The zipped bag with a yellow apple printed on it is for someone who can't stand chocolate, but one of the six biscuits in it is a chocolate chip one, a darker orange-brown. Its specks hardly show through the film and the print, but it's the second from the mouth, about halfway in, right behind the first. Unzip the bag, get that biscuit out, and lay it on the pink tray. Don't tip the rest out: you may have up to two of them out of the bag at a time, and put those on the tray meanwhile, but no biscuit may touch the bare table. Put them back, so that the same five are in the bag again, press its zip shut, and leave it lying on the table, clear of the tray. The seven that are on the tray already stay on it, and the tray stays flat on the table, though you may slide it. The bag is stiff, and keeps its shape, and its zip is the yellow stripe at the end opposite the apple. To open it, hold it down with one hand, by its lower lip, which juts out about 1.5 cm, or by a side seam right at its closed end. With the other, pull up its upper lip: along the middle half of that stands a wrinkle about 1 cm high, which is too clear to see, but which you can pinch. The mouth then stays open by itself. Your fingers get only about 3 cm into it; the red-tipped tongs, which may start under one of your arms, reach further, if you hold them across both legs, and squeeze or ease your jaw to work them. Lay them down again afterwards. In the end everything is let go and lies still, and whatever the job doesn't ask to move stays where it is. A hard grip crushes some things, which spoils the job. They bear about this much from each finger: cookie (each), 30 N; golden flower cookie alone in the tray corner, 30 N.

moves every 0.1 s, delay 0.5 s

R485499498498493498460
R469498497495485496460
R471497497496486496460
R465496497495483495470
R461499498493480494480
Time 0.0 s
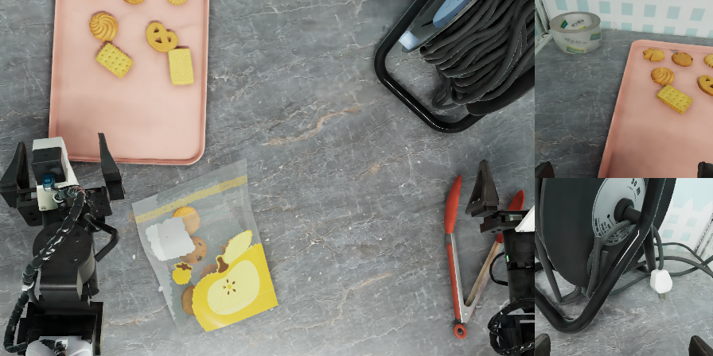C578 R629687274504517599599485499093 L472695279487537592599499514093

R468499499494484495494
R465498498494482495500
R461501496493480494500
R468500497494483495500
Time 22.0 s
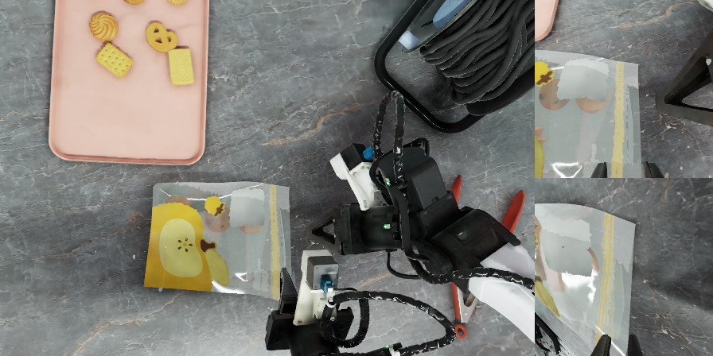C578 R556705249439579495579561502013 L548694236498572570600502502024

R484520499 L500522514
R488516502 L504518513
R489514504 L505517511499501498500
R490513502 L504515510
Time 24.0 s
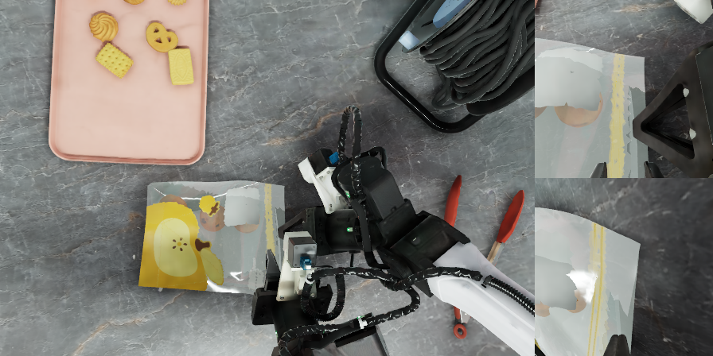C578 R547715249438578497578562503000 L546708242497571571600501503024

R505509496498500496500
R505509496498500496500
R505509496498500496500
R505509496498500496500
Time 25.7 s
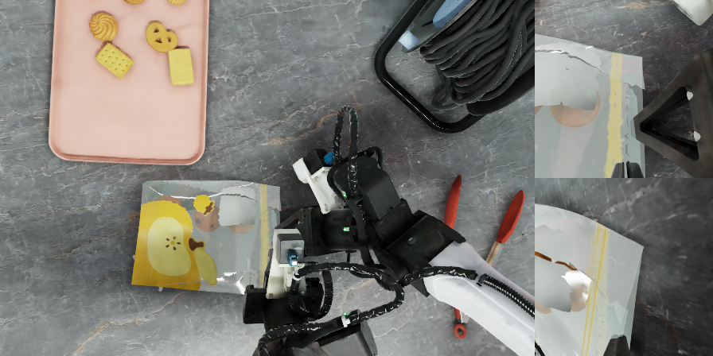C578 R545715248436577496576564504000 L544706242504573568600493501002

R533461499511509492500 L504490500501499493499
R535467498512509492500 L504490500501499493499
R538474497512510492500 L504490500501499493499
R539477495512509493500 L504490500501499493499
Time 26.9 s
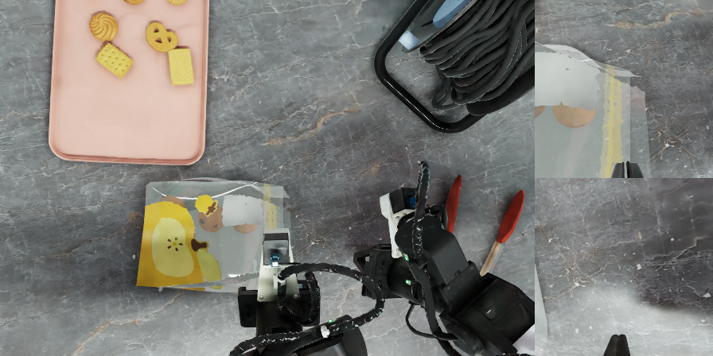C578 R578706238473594521595529495000 L544699242516572568597476502002

R544482496514509492500
R544482496514509491500
R544482496513508491500
R542483496513508491500
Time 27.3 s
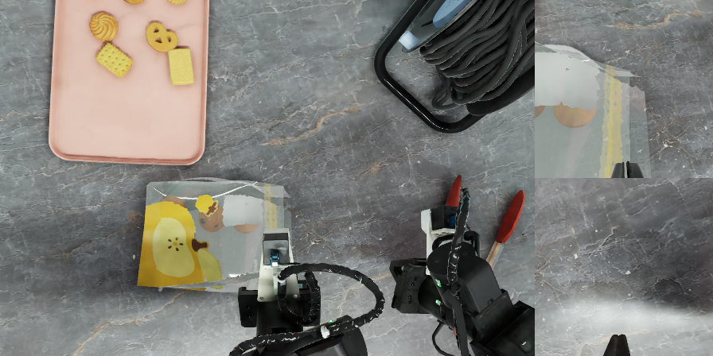C578 R591705235485594531597519488000 L545698242517571568597475502002

R531485498510505494500
R525487499509504495500
R522487500509504495500
R520488500509503496500
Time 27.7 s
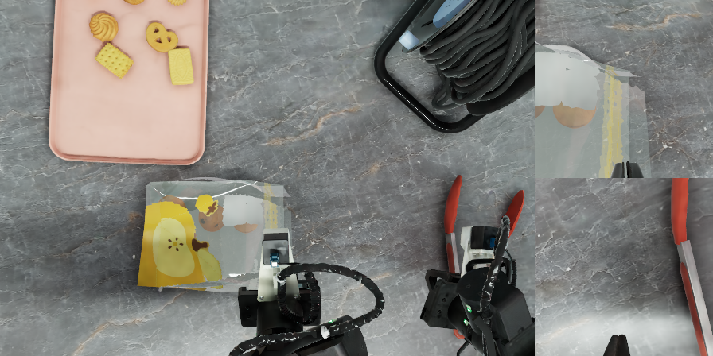C578 R605703232498591541598510481000 L545698242517571568597475503002

R518487501509503497500
R515487502509503498500
R512487503508502499500
R510488503508502499500
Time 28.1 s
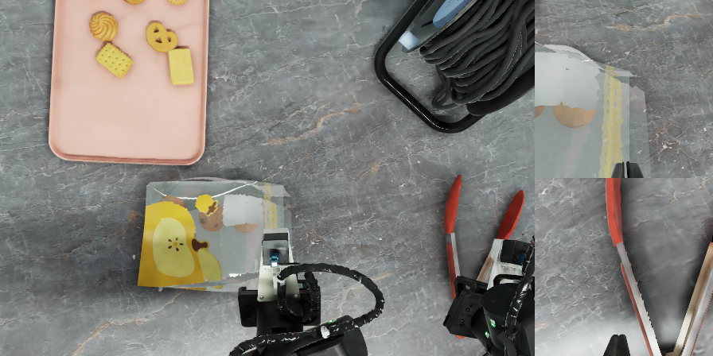C578 R614702230507589545597504476000 L545698242517571568597475503002

R510488504508502500500
R510488503508502500500
R509488503508502500500
R505488504507501501500
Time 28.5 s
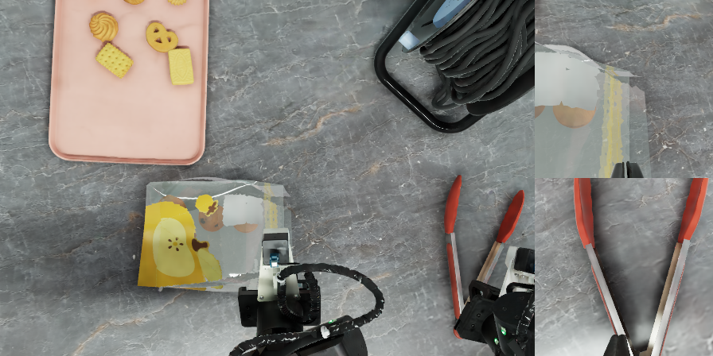C578 R619701228513587547597500474000 L545698242517571568597475503002

R502489505507501501500
R501489506506501502500
R500489506506500502500
R499489506506500502500
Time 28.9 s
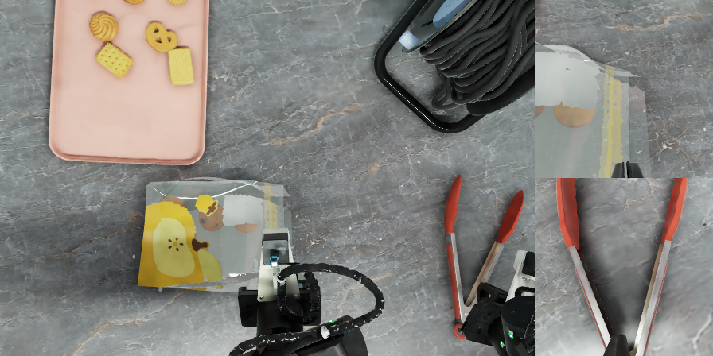C578 R623701228517586549596498472000 L545698242517571568597475503002

R499490505506500502500
R499492505505500502500
R499494504503500501500
R499496504
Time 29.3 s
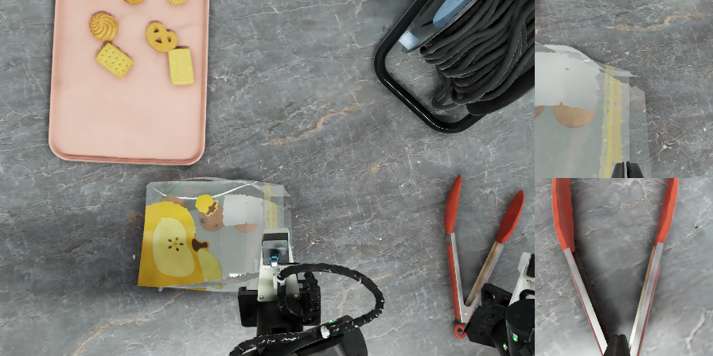C578 R624700228517585550596497472000 L545698242517571568597475503002

R498497503
R498497503
R499497503
R499497502
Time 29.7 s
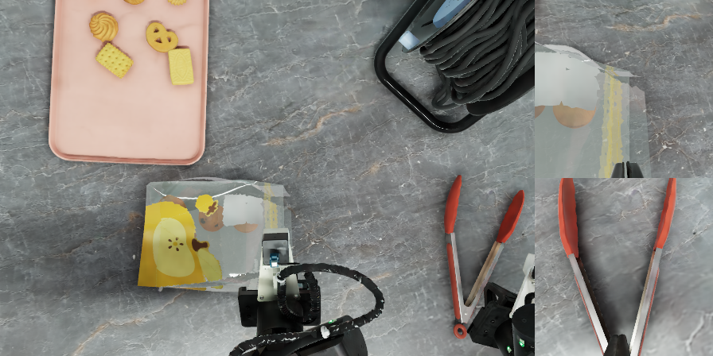C578 R624699228516583553596499471000 L545698242517571568597475503002

R499498502
R499498501
hold
hold
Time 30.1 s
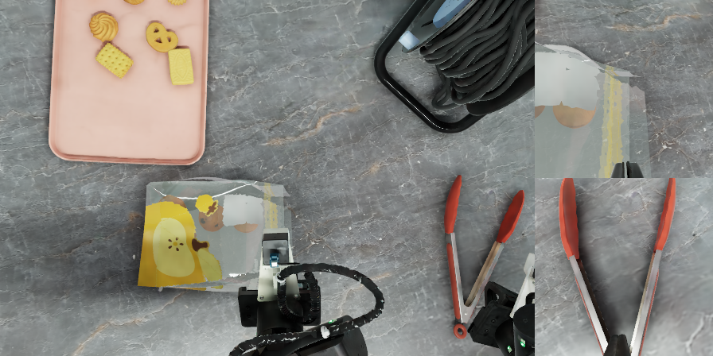C578 R624698228516583554596500472000 L545698242517571568597475503002

hold
hold
hold
R501506501500500501540 L499496500499500497499
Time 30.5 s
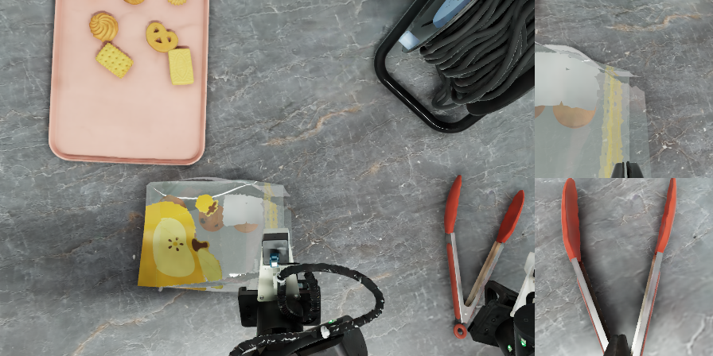C578 R623698229516583554596500472000 L545698242517571568597475503002

R502512503500500500540 L498492501499500494499
R502517504500500500540 L497488500499501491499
R502524502498499500540 L495487500499501490499
R502526501498498500537 L494489500500501490499
R501525502499498501518 L495490500500501491499
R499527502499497502500 L497494500500501494499
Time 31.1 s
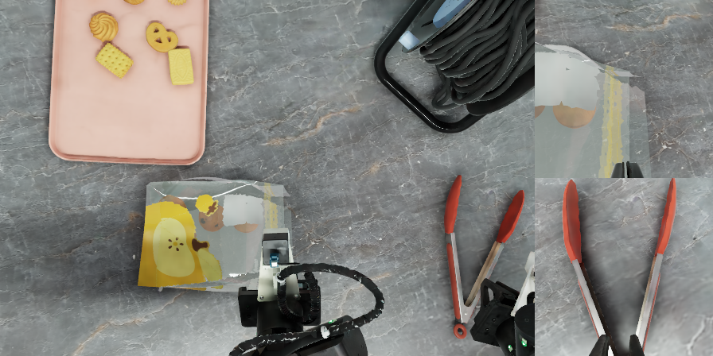C578 R624697230516582555596501471039 L545698242518571568596473503002

R498527502499497502500 L498498500499501497499
R497523501499497502500
R496520501500497502500
R496518500
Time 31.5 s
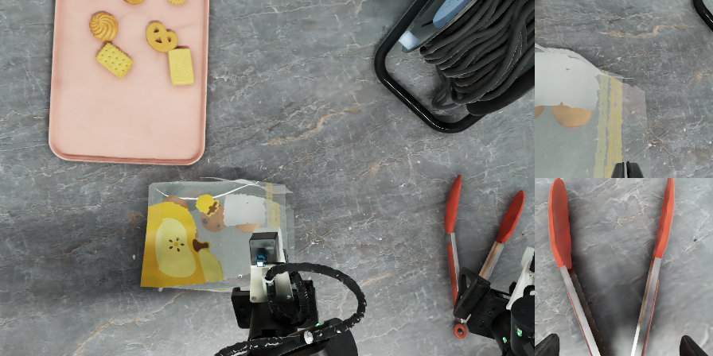C578 R625702231518582554595499470082 L544693242525569568593463503002

R497519499
R498518497
R498517497 L499502499
R498516497 L499502499
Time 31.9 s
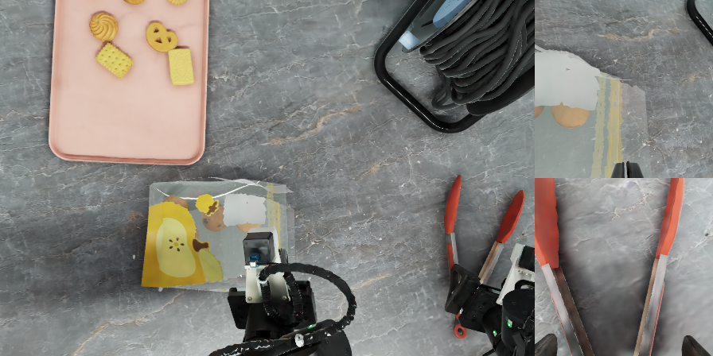C578 R625709232517582554596499471084 L543692242527568568592460503002

R498517497 L500503499
R498515496 L500502499
R498512496 L499502500
R498509496 L499502500
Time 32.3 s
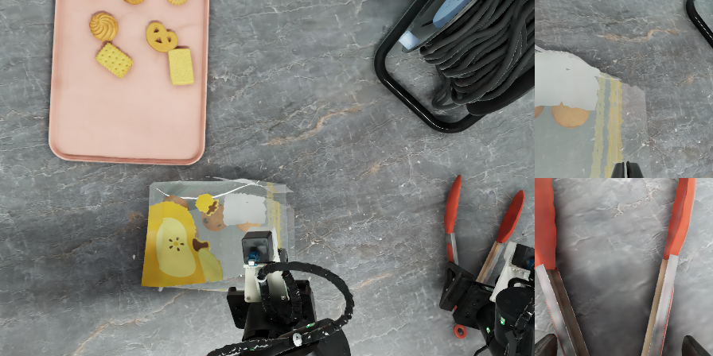C578 R625712232517582555596500471084 L543692242528568567591459503002

R499509495 L499502500
R499510494497499501500
R499510493497499501500
R499508494
